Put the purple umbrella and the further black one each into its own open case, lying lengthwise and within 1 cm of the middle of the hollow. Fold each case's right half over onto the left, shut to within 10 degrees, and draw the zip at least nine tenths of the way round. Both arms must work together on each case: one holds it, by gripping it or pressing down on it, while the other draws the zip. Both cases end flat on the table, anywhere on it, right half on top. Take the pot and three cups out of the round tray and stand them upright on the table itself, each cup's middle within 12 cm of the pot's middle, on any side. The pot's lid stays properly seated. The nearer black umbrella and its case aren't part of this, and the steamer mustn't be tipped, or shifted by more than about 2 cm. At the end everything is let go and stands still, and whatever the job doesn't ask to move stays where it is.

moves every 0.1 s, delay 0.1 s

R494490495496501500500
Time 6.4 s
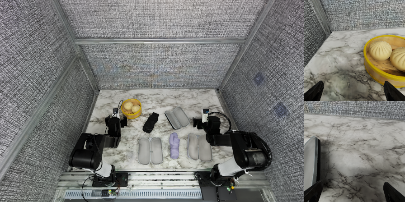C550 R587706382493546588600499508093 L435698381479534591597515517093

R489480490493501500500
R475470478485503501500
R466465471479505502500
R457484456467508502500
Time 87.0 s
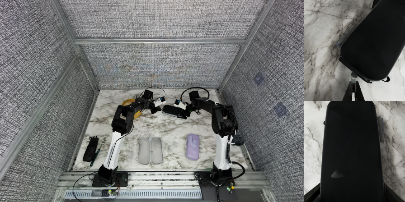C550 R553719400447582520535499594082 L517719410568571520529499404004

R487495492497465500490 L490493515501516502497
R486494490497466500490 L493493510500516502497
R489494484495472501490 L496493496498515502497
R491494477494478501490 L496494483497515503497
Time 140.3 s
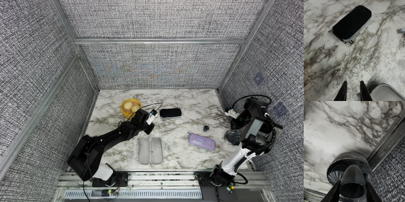C550 R639700358501600501590498543038 L500695362549571550571501430020

R474495536499535502500
R474507539498540503500
R481521530498535503500
R488528523500528501500
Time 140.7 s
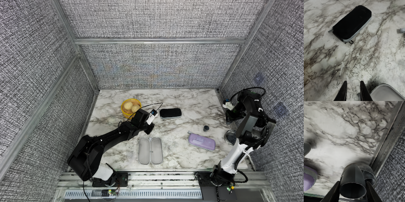C550 R632698369501600500598499517038 L500695362549571550571501430020

R495537514501518500500
R499545510502511500500
R500541509502506500500
R501532512503504499500
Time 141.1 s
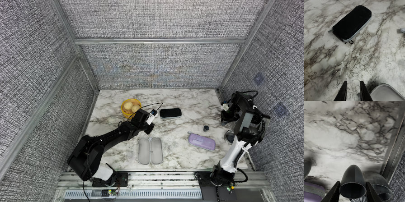C550 R630709371500600497600500500038 L500695362549571550571501430020

R502519514504503499500
R502512513504502499500
R500509509503501499500
R499507506
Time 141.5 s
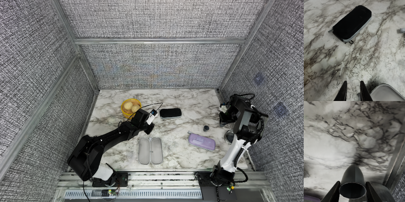C550 R631715373501600499600499498038 L500695362549571550571501430020

R498506504
R498505504
R498505504
R497505503
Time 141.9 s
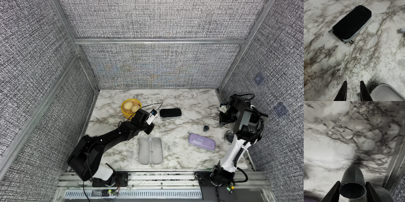C550 R631715373501600500600499498038 L500695362549571550571501430020

R497504503
R498503502
R499502501
hold
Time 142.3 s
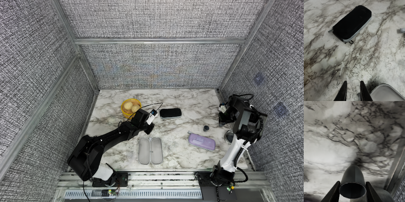C550 R630716374501600500600499498038 L500695362549571550571501430020

hold
R500500500500500501521
R500500500500500500521
R500500500500500501513
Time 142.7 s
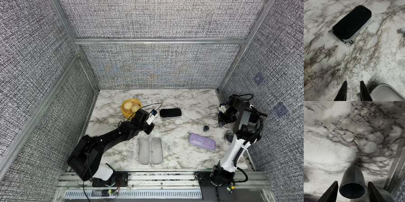C550 R630716374501600500600499498052 L500695362549571550571501430020

hold
hold
hold
R501495500
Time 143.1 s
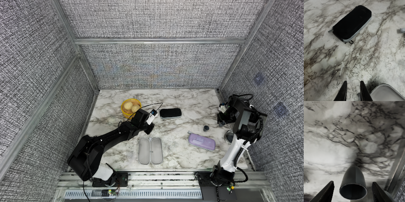C550 R630717374501600500600499498058 L500695362549571550571501430020

R501490501
R501474501
R501459501
R510460489501508498500
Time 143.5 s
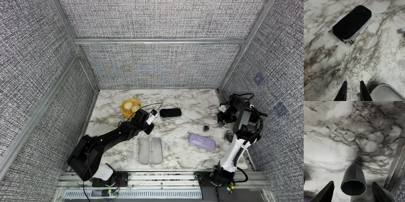C550 R630714374500600500600500498058 L500695362549571550571501430020

R517468474501517496500
R525478459501526495500
R532484454501531493500
R536491456502530491500
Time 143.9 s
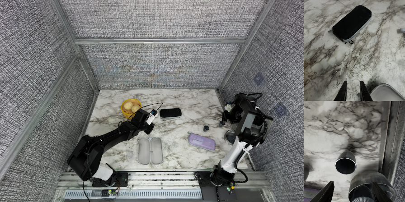C550 R635708368501600500598499482058 L500695362549571550571501430020

R538497460503528490500
R534500467503521491500
R531501474504515492500
R521496488504508492500
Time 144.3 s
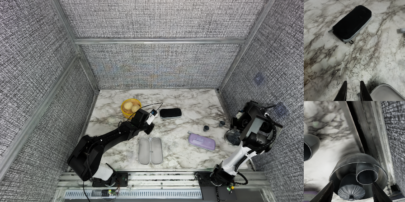C550 R644710353505600497590495456058 L500695362549571550571501430020

R513492496504504493500
R509489502503501494500
R506488502503501495500
R505489501502501495500
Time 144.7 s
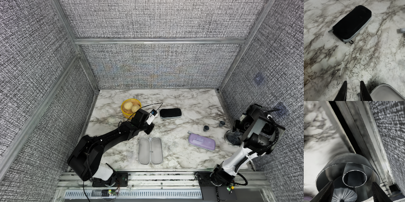C550 R647711351507600498587493451058 L500695362549571550571501430020

R505489501502501495500
R505490501502500496500
R503494500
R501498500
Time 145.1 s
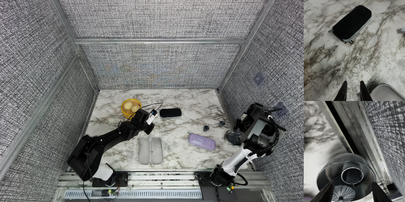C550 R648709351510600500587491451058 L500695362549571550571501430020

hold
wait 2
R499503499
R499506500
R500511500
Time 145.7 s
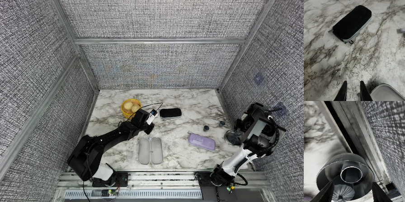C550 R649709351511599500586491451058 L500695362549571550571501430020

R500515501
R501517501
R501519501
R500517501
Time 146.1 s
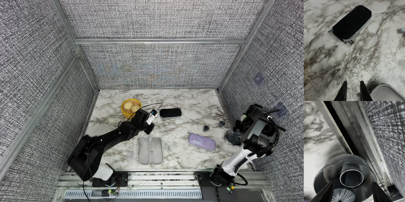C550 R648711351511599500586490451058 L500695362549571550571501430020

R500515501
R500513501
R500511501
R499511500
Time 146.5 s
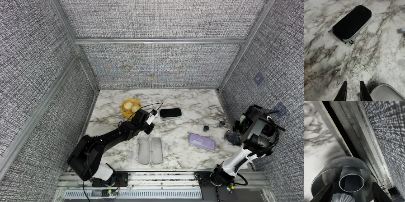C550 R649713351512599501586490450058 L500695362549571550571501430020

R498511499
R498511499498500502495
R498509498498500502495
R499505499499500501494
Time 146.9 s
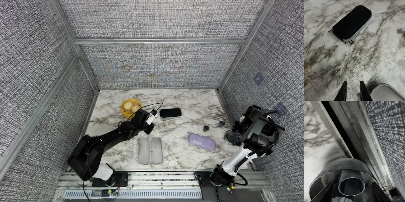C550 R649715351511599500586490451055 L500695362549571550571501430020

R500501500500500500494
R500500501500500500494
R500500500500500500494
R499500500500500500494
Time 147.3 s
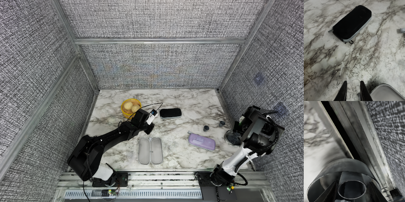C550 R649715351511599500586491451048 L500695362549571550571501430020

R499500500500500500494
R500500500500500500494
R500499500500500500494
R500499500500500500494
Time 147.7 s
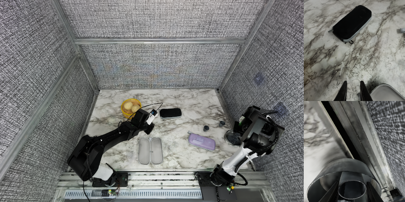C550 R648715351511599500586491451040 L500695362549571550571501430020

R500499500500500500494
R500499500500500500494
R500499501500500500495
R500499501500500500495
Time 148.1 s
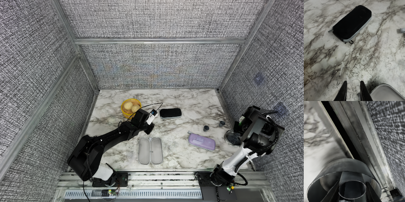C550 R648715351511599500586491451037 L500695362549571550571501430020

R500499501500500500507
hold
hold
hold
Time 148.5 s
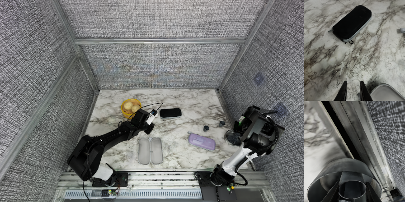C550 R648715351511599500587491451037 L500695362549571550571501430020

R501491501
R501482501
R501466501
R501452501
R490448501500502500500
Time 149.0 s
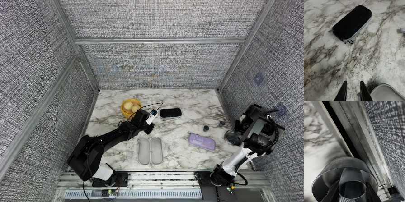C550 R649711352510599499587491451037 L500695362549571550571501430020

R480448501501504500500
R457464502500509500500
R443479505500514501500
R435492507499518501500
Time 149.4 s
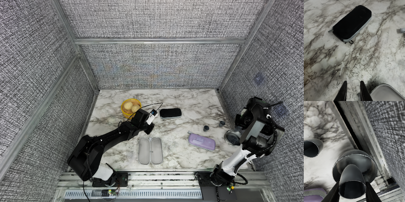C550 R642699356511599501585491449037 L500695362549571550571501430020

R434499506499521501500
R446510503499521501500
R456518502500521500500
R477530500501517499500
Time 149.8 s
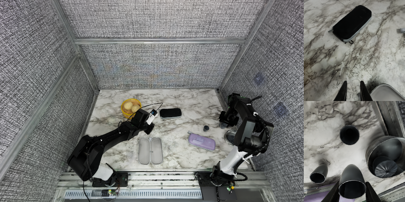C550 R620701360509599496579490440037 L500695362549571550571501430020

R493539501503512498500
R503537503504508498500
R506533506503505498500
R507521509504504498500
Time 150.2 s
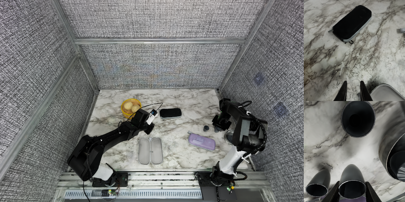C550 R615712359509599494573489433037 L500695362549571550571501430020

R507514508504503498500
R505507504503502498500
R505505501
R504504498
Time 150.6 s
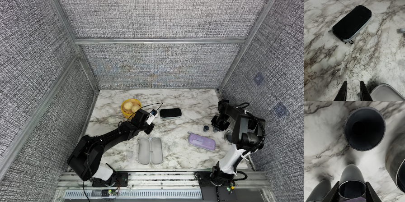C550 R616716361510599498572491432037 L500695362549571550571501430020

R504503497
R503503496
R503503496
R503503496
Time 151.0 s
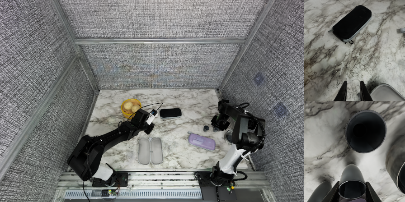C550 R616716362510599498572491431037 L500695362549571550571501430020

R503502497
R503500499
R502500499
R502500499
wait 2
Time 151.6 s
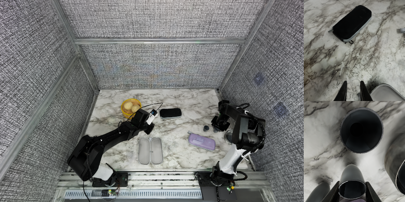C550 R616717361510599498571491431037 L500695362549571550571501430020

hold
hold
R499500500499500500521
R499500500499500500521
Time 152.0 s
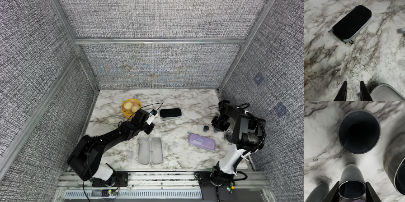C550 R617717361511599497571490431040 L500695362549571550571501430020

R499500500500500501513
hold
R498499500
R498500500
R497494501
R497489502
R498472502
